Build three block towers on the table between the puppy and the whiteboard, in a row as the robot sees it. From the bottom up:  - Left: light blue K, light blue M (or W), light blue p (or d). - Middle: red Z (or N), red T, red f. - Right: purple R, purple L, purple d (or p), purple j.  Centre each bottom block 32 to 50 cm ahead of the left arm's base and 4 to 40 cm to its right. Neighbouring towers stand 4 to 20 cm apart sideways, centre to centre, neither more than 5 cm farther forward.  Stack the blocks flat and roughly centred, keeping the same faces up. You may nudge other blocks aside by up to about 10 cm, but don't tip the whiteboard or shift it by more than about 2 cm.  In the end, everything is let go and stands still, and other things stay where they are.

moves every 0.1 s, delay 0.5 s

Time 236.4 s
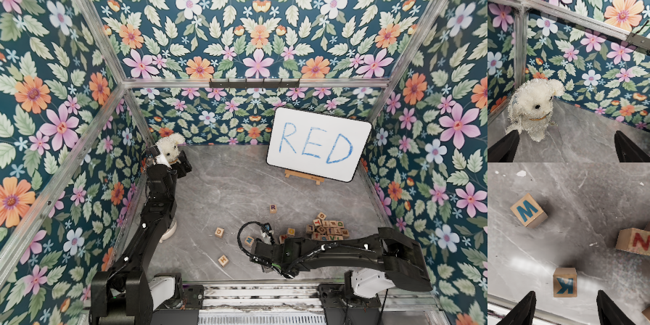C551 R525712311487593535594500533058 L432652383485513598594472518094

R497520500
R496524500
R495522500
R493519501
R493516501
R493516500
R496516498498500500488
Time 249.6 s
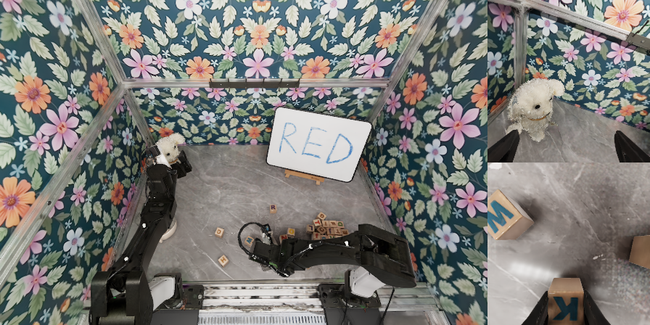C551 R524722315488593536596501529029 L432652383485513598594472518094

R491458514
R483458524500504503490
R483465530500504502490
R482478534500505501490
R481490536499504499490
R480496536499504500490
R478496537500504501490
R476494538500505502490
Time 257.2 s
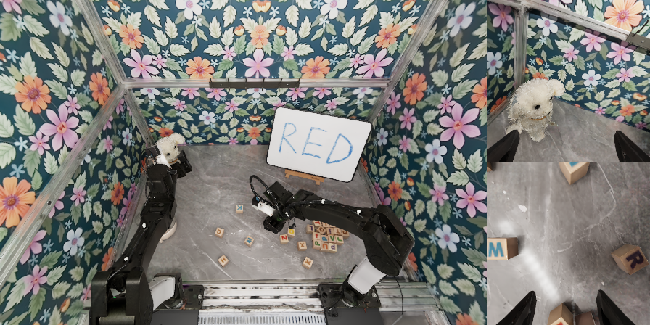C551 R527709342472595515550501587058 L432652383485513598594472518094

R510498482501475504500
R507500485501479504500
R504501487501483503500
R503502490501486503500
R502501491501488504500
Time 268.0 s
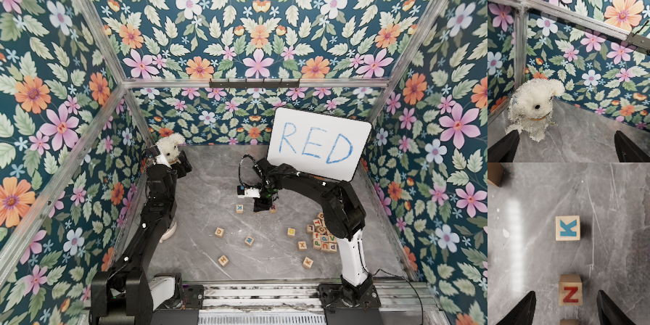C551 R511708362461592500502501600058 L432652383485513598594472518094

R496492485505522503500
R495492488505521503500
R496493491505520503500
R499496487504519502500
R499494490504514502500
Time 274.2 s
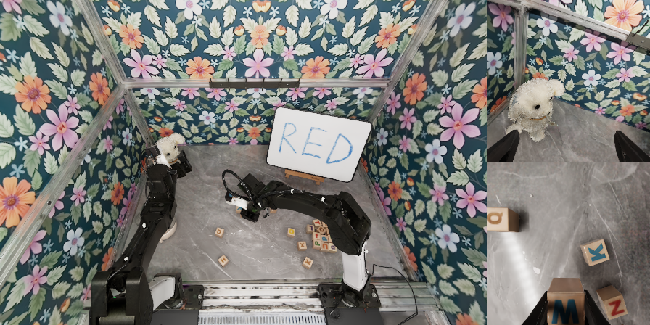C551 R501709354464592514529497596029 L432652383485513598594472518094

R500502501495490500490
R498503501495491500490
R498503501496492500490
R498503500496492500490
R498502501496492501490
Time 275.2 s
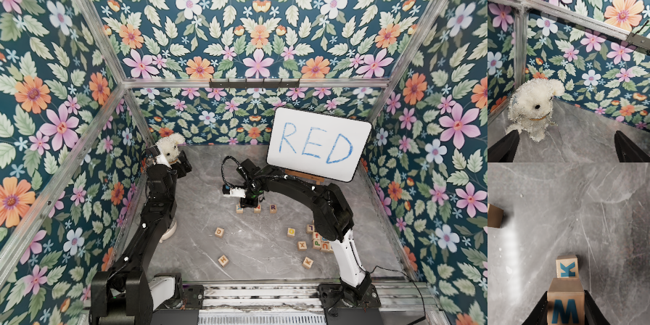C551 R498709364464593505505496600029 L432652383485513598594472518094

R499500493496498501490
R499500493496498501490
R499500495496498501490
R499500496497499501490
R500500498
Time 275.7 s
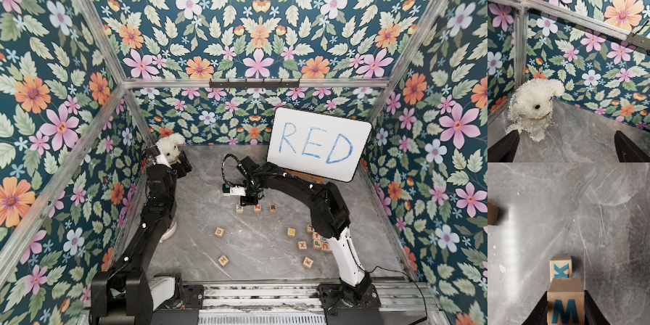C551 R498710366464593503501497600029 L432652383485513598594472518094

hold
hold
hold
hold
R495503500
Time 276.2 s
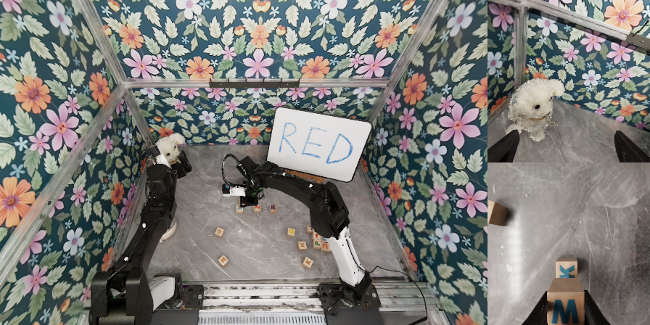C551 R498710365463593499499501600029 L432652383485513598594472518094

R491505500
R490506500
R491507501
R491507500
R490506500
R491504501
R492505501
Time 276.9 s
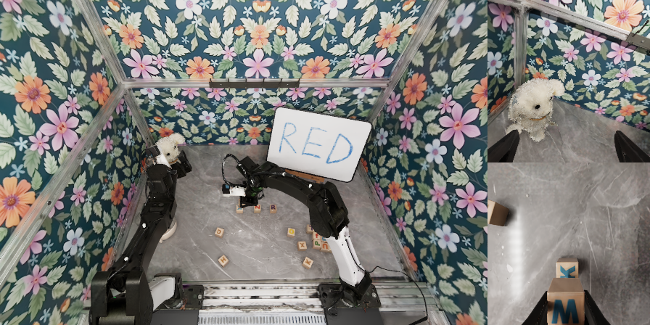C551 R497711365463593498499501600029 L432652383485513598594472518094

R493506501
R494507501
R495508500
R496508498
R497507498
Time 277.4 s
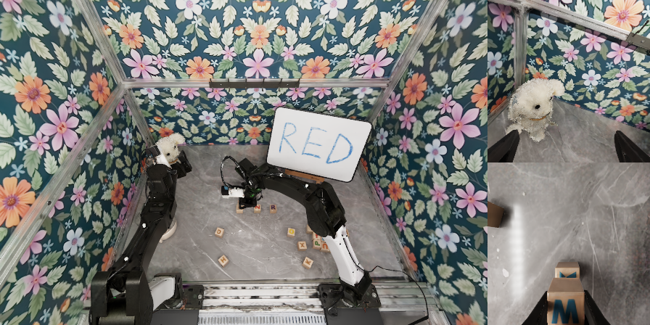C551 R497713365464593498499502600029 L432652383485513598594472518094

R497506497
R497506497
R497506497
R498506497
R500505498
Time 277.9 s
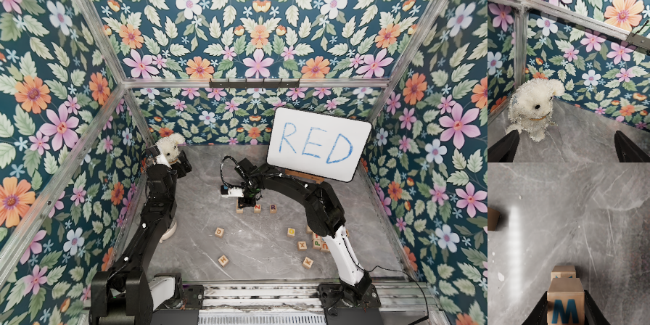C551 R496714366462593499499501600029 L432652383485513598594472518094

R501503500
R501501502
R501500502
hold
hold
hold
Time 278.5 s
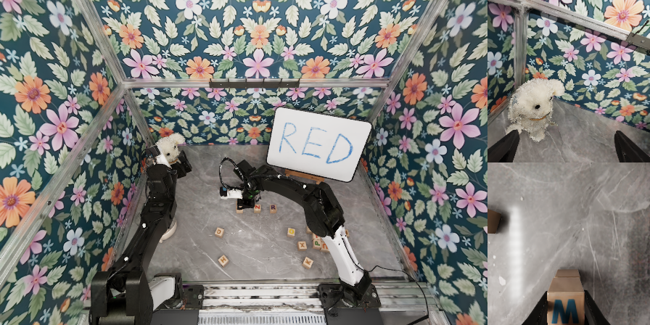C551 R495715365463593498500502600029 L432652383485513598594472518094

hold
R500500500500500500531
R500500500500500500531
R500499500500500500521
hold
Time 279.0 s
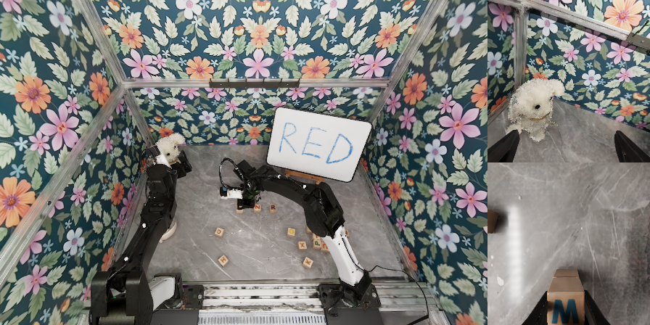C551 R495715365463593499500501600029 L432652383485513598594472518094

hold
hold
R500491500
R500481500
R500468500
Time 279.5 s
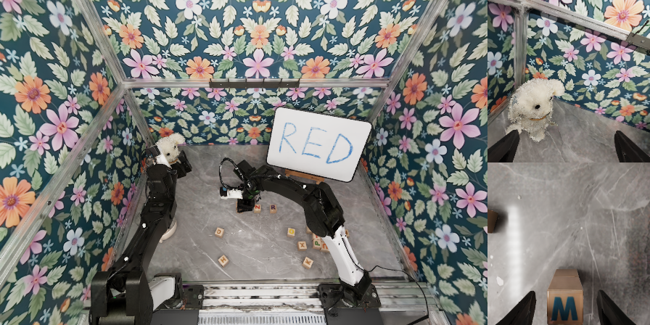C551 R495715365463593499500501600058 L432652383485513598594472518094

R500456501
R507452498
R516454493
R529465487499502499500
R537467486
R544475487502503501500
R543482491503504502500
R540488493504503503500
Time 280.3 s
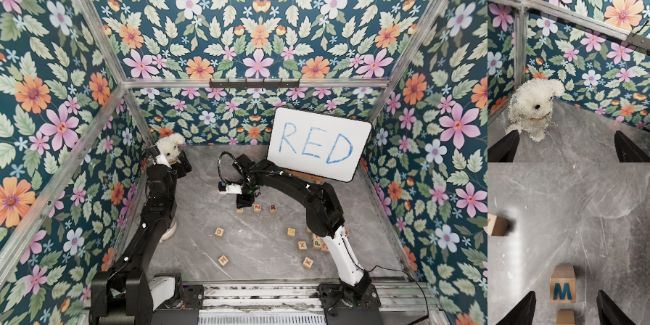C551 R495707365463593499500501600058 L432652383485513598594472518094

R537490493505502503500
R536489494506502504500
R535487495506501504500
R535488495506501504500
R535489494506501504500
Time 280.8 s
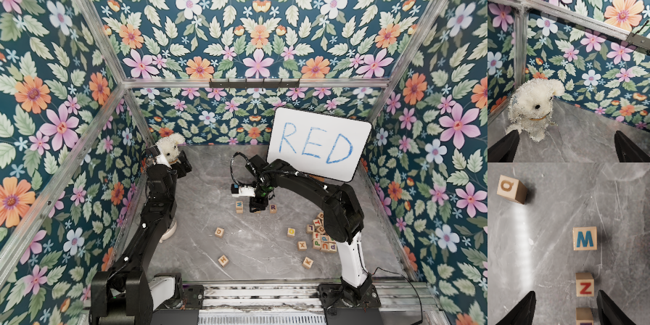C551 R510703358468595497505505600058 L432652383485513598594472518094

R536492492505501503500
R537492491505501503500
R536492492505501503500
R536493491504501503500
R536494491504500503500
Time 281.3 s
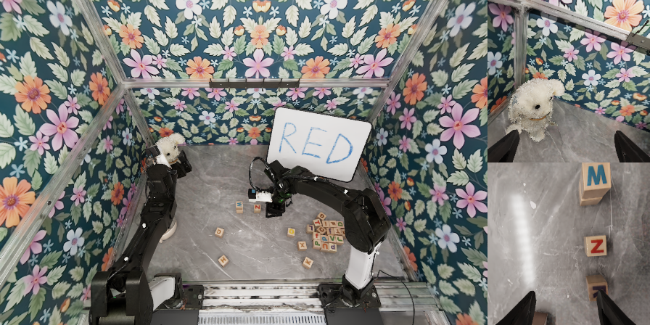C551 R528705353469595499510504599058 L432652383485513598594472518094

R536495490504500503500
R536496488503500503500
R535495488503500503500
R522494492503498503500
R519495491503498503500
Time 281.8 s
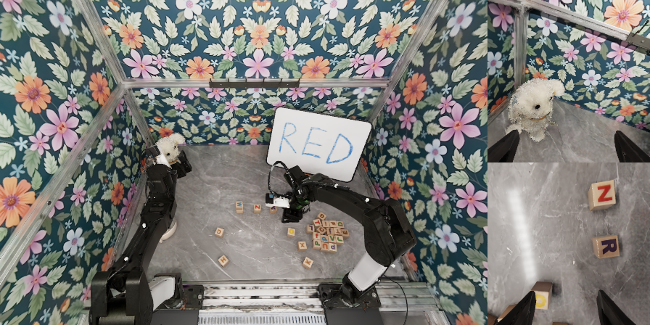C551 R545707349470595502516503599058 L432652383485513598594472518094

R517496491502498503500
R519497489502498503500
R514495493502499503500
R509497493502498504500
R506498494502498504500
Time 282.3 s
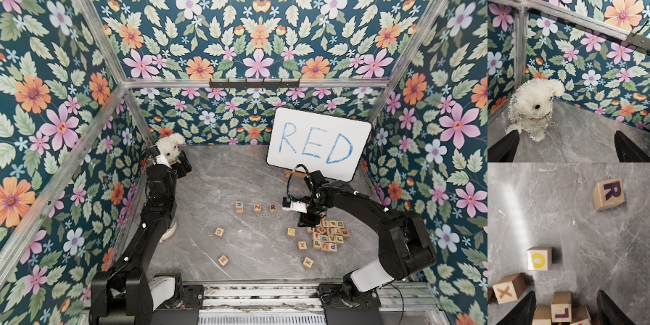C551 R558709346471596504520502598058 L432652383485513598594472518094

R506500494501498504500
R505499496502498503500
R503498497503498503500
R503498496502498503500
R504498497502499503500
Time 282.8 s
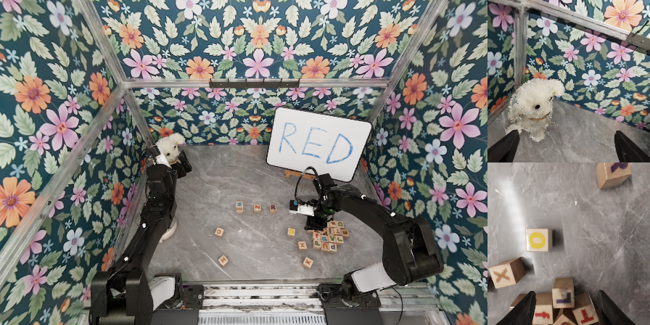C551 R565711344471596504521502598058 L432652383485513598594472518094

R504496498503499504500
R501495498503499504500
R499494498502498504500
R497492499502498504500
R497492499502498503500
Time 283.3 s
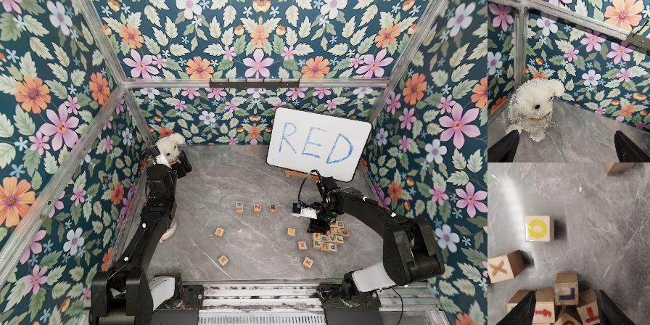C551 R568713342471596504520502598058 L432652383485513598594472518094

R497492499502499503500
R497492499502499503500
R497493499502499503500
R498496499
R499499498
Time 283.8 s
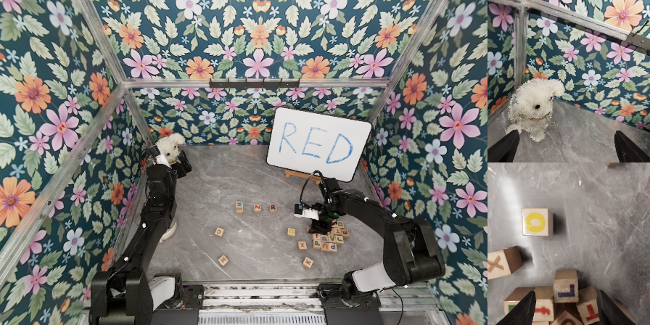C551 R569714342471596504520502598058 L432652383485513598594472518094

hold
R500501498
hold
hold
hold
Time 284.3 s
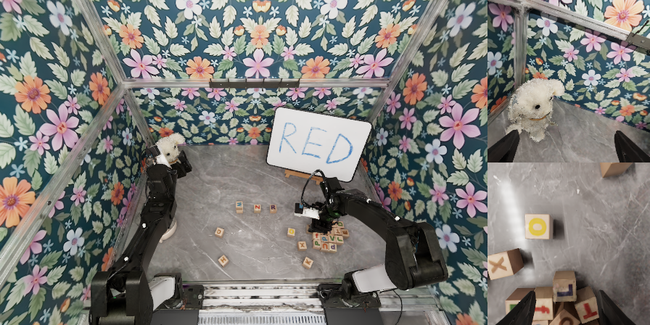C551 R568712343468595507519499598058 L432652383485513598594472518094

R501507499
R501514499499500499500
R501514499
R500514503
R500515504
R500516503
R500514502
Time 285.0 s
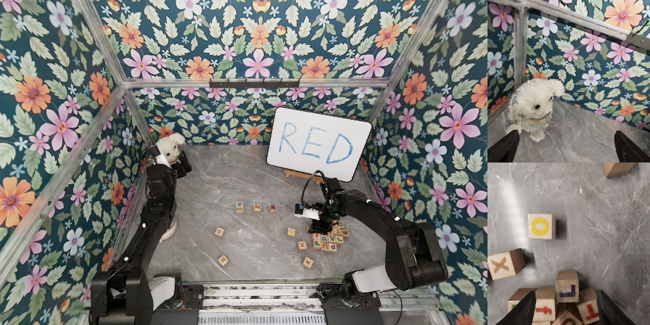C551 R568713341468595505519501598058 L432652383485513598594472518094

R500513503
R500513503
R500514503
R501513502
R501510502
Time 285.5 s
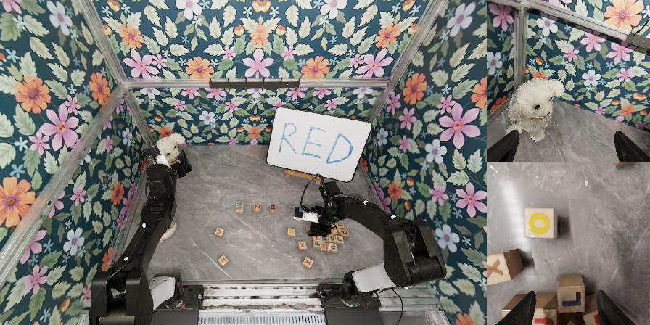C551 R568717341468595505519501598058 L432652383485513598594472518094

R501507502
R501506502
R501506502
R501506501
R501505501
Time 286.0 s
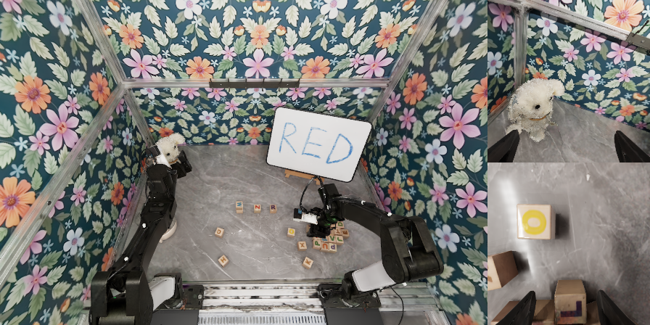C551 R568720341468595506519501598058 L432652383485513598594472518094

R501502501
hold
hold
hold
R501500500500500500460
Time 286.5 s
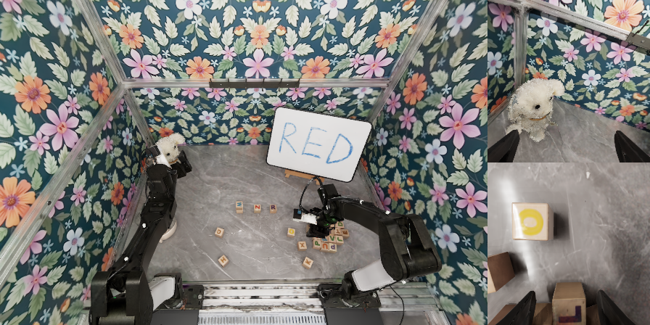C551 R568722341468595505519501598058 L432652383485513598594472518094

R501500500500500500460
R501500500500500500476
R501500500500500500489
R501500500500500500489
R500500500499500500489
R500491500500500499490
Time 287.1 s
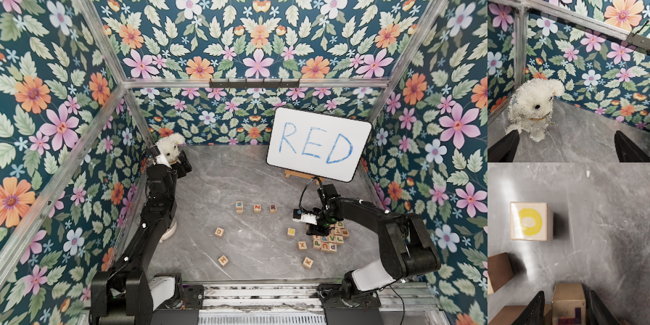C551 R568722342468595505519501598035 L432652383485513598594472518094

R500482500
R500468500
R499455502
R497449503
R496449500
R486464503499498500490
R476476508498496500490
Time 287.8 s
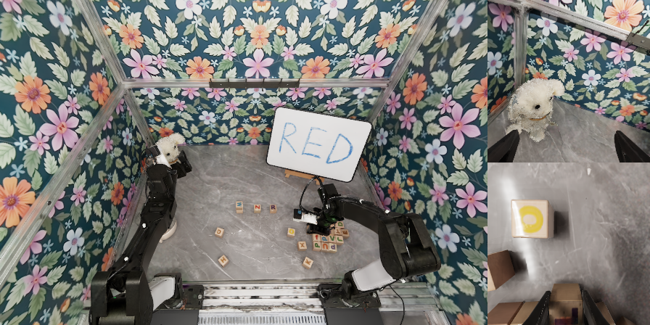C551 R569721341469595504519502598028 L432652383485513598594472518094

R467489515498495500490
R465497520497495500490
R465500523499496500490
R464498525500496500490
R463497526501496501490
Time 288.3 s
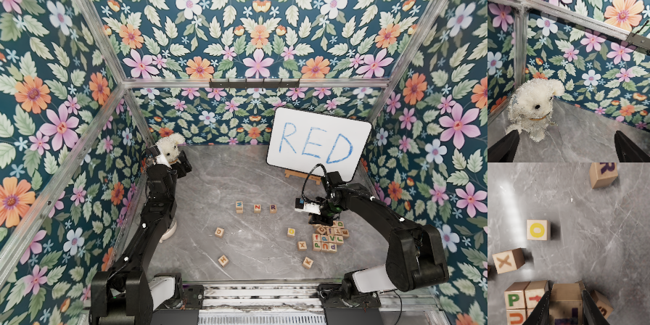C551 R567705345469595508518498598028 L432652383485513598594472518094

R462497527502496501490
R474496519
R476496516501498501490
R477496516501498501490
R475497517501498501490
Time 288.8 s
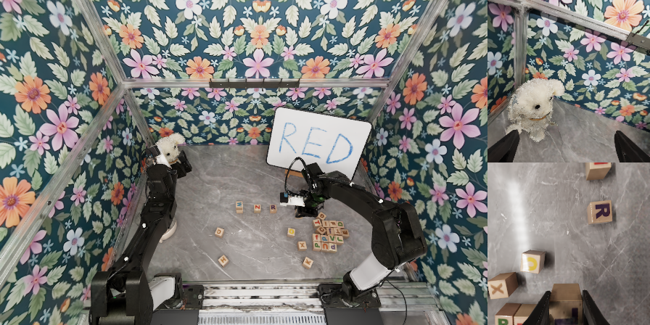C551 R553705352469595501508502600028 L432652383485513598594472518094

R480498511
R485500508501499500490
R487500508
R487501508501499500490
R487501508
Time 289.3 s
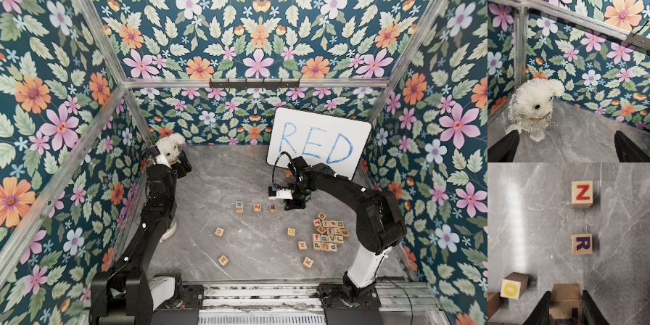C551 R542706361468595500502501600028 L432652383485513598594472518094

R488501507501499501490
R488500507
R487500507
R487499507501499501490
R489497506
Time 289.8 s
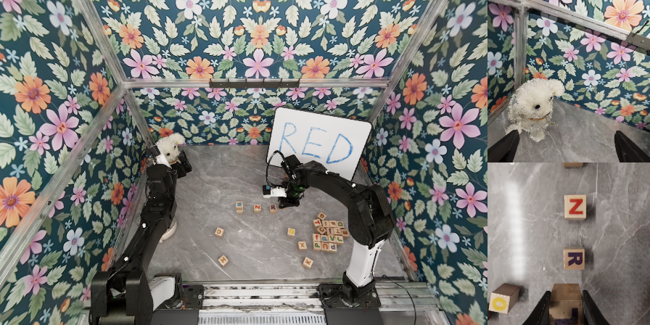C551 R539708363469595499500501600028 L432652383485513598594472518094

R491496505
R493496503
R493496503
R493496502
R495497502
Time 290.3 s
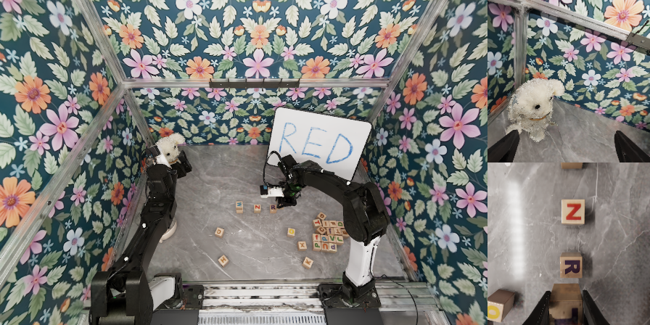C551 R536710364469595498499502600028 L432652383485513598594472518094

R497498501
hold
hold
hold
hold
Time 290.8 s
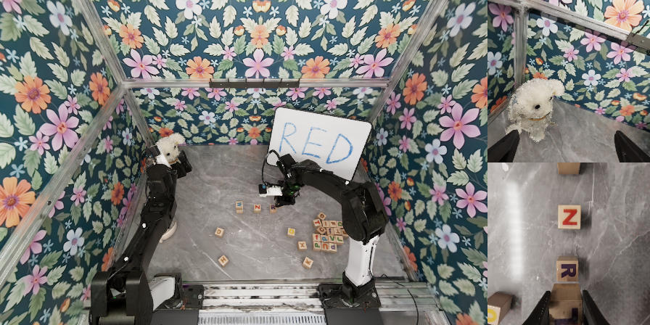C551 R535709365469595498499501600028 L432652383485513598594472518094

R494502499
R490503499
R489503499500500501490
R491505500
R495506503
R495508503
R497507502
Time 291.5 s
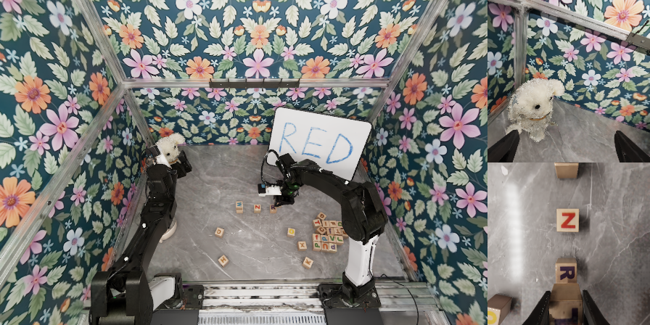C551 R534709365469595499499501600028 L432652383485513598594472518094

R498509500
R499510500
R500511499
R501511497
R502509496
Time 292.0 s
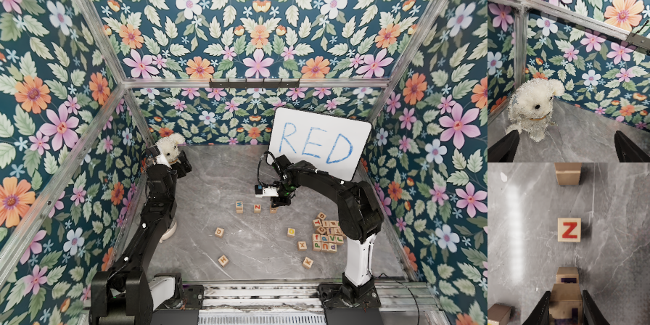C551 R531711365468595498499501600028 L432652383485513598594472518094

R502507496
R502506496
R502505496
R501502498
hold
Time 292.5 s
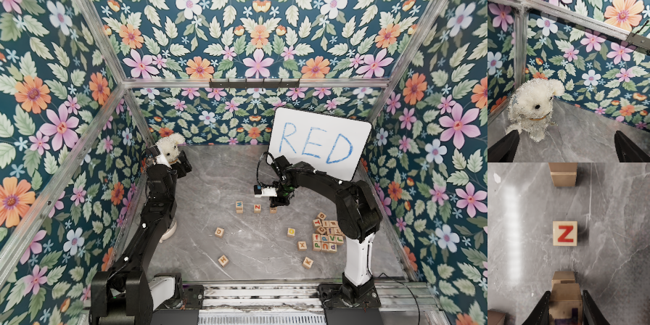C551 R530712366468595499499500600029 L432652383485513598594472518094

hold
hold
hold
hold
R500499500500500500531
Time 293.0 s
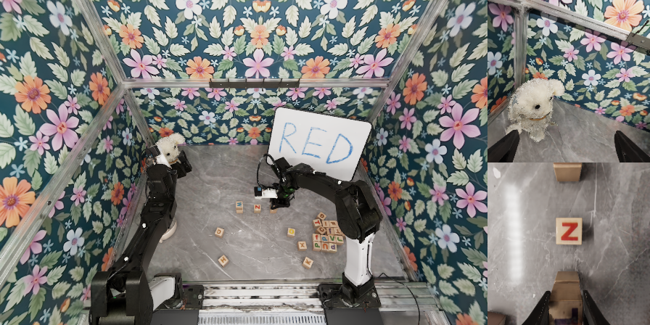C551 R531714365468595499499501600029 L432652383485513598594472518094

R500499500501500500531
R500499500501500500521
hold
R499498501
R499497501
R500488501
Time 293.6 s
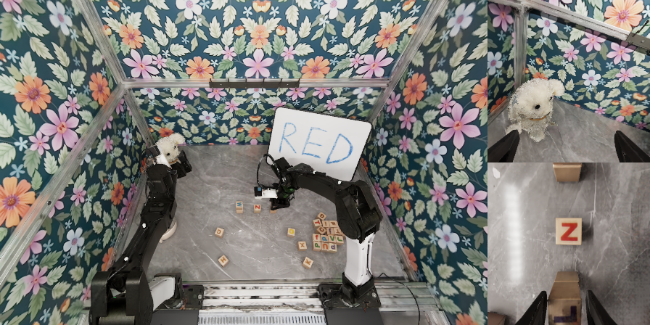C551 R531714365468595499499501600058 L432652383485513598594472518094

R500479501
R503465500
R505452500501499501500
R517454495502498501500
R529462489501497501500
R539480482500495500500
R545495478498494500500
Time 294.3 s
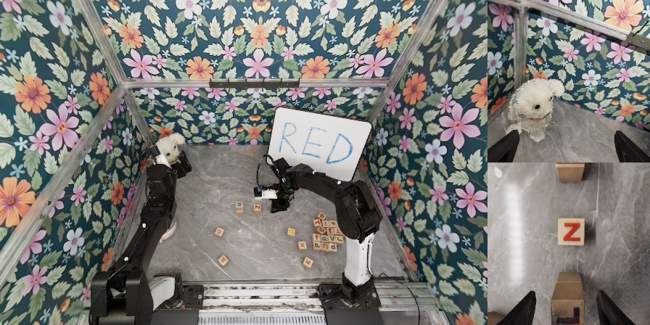C551 R531713364469595498499502600058 L432652383485513598594472518094

R544504476498492500500
R541504477498491501500
R539501479500491502500
R537499480501491503500
R524498485501492503500
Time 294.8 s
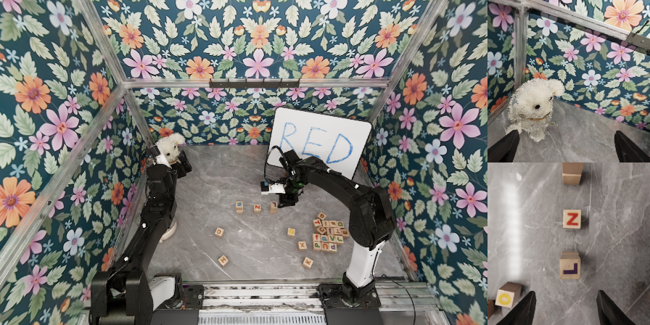C551 R538701363468595501497498600058 L432652383485513598594472518094

R521498487500492503500
R519500488500493503500
R521501485499493502500
R517499487499495502500
R512500490500495502500
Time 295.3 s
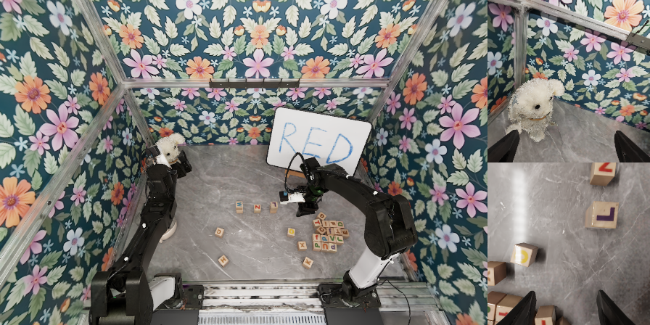C551 R557704354470595497491501600058 L432652383485513598594472518094

R509502490500496502500
R509504491499497502500
R508502494500497503500
R507501496501498503500
R506501496501498503500
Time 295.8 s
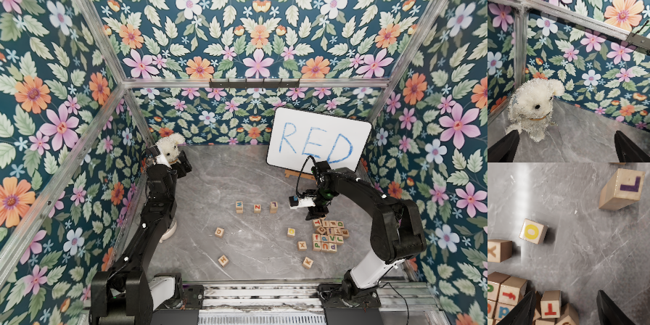C551 R564706352470595496485500599058 L432652383485513598594472518094

R505501495500498503500
R504500496500498503500
R503499497500498503500
R501498497
R500497498
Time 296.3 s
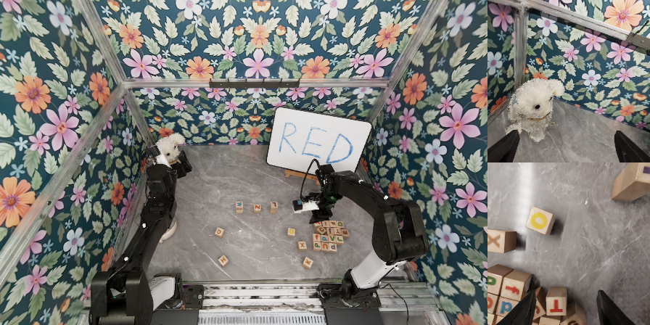C551 R568709349470595494483501599058 L432652383485513598594472518094

R499497497
R499497497
R499497497
R500497497
R500498497
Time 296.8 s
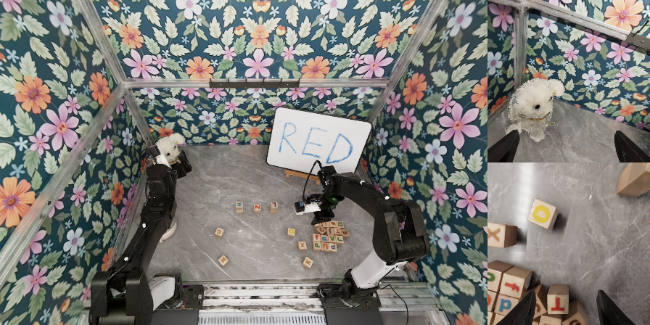C551 R569710349470595494482500598058 L432652383485513598594472518094

R500498497
R500499497
R500500498
hold
hold
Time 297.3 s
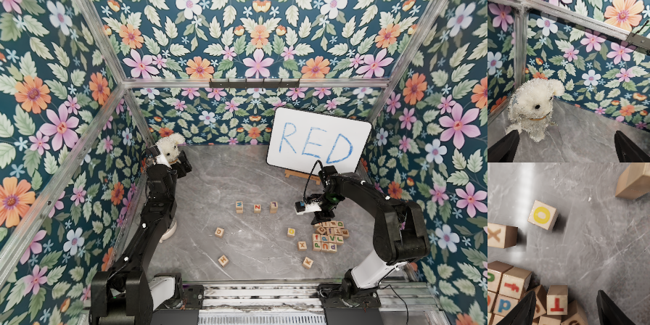C551 R569709349468595494481500598058 L432652383485513598594472518094

hold
hold
R500508500
R500516500
R500523500500501499500
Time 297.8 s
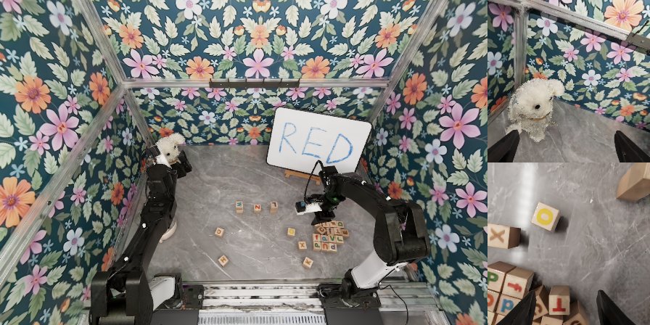C551 R569709348468594493481501598058 L432652383485513598594472518094

R500526503
R500527506
R500527507
R500525507
R500522507
R504516507
R508511505
R513508504
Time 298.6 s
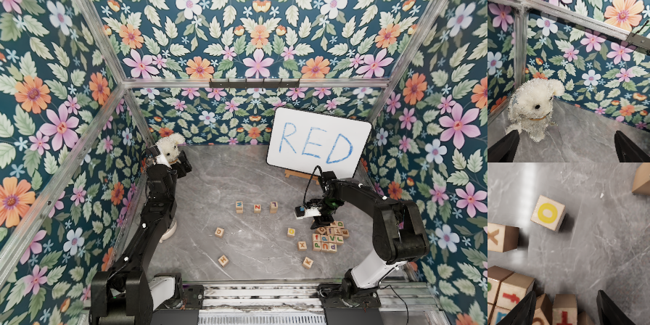C551 R569716346468594492481501598058 L432652383485513598594472518094

R515508502
R515508500
R513507499
R512507498
R511507498
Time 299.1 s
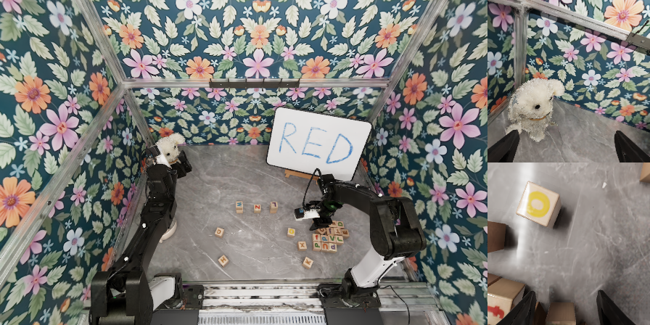C551 R571720348468594494482500598058 L432652383485513598594472518094

R511506497498498498500
R512506497498498498500
R510507497498499498500
R508507497498499498500
R505507497498499498500
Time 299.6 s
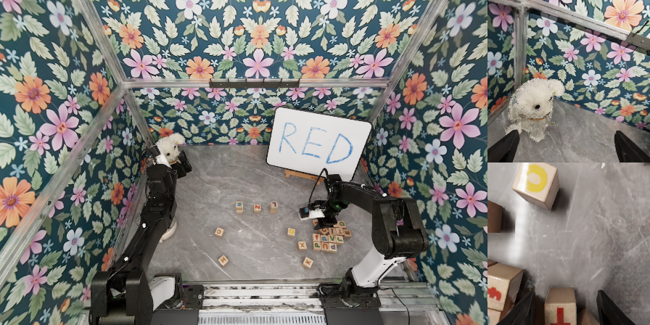C551 R575720348467594495483499599058 L432652383485513598594472518094

R503507497498499498500
R503507497497499498500
R503506497497500498500
R503506497498500498500
R503504498
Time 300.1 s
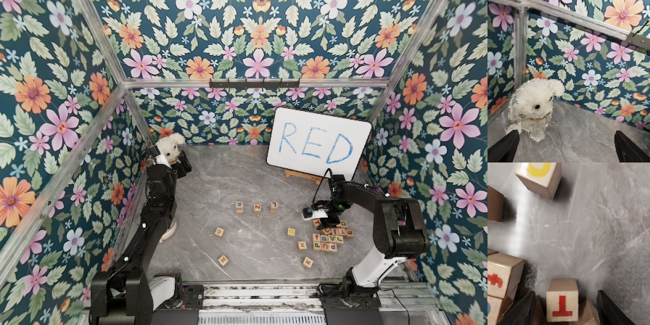C551 R577720348467594496482498598058 L432652383485513598594472518094

R503503499
R502502500
hold
hold
hold
